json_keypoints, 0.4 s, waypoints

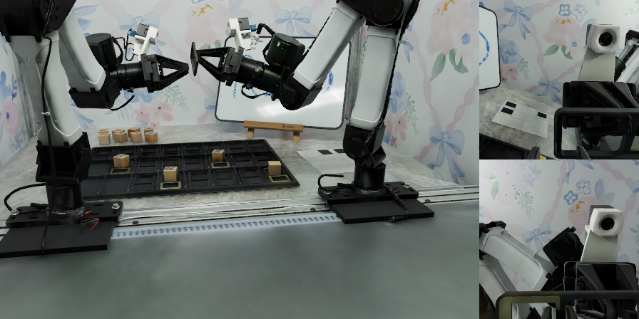R 181 32 295, 12 94 31, 92 1 -38, 11. L 229 70 261, 5 -99 11, -92 0 40, 27. Camera -756 90 373, 93 -15 -32, -16 -99 0
{"right": {"points": [166.8, -81.3, 256.9, 166.7, 31.6, 300.4, 195.2, 32.0, 288.7]}, "left": {"points": [223.4, 188.8, 247.7, 207.6, 69.7, 270.3, 250.4, 69.6, 251.8]}}

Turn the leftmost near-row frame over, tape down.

{"right": {"points": [166.9, -80.8, 255.4, 173.3, 32.2, 296.2, 191.7, 32.2, 288.5]}, "left": {"points": [223.9, 183.2, 247.5, 209.6, 63.9, 270.0, 252.8, 64.5, 252.0]}}
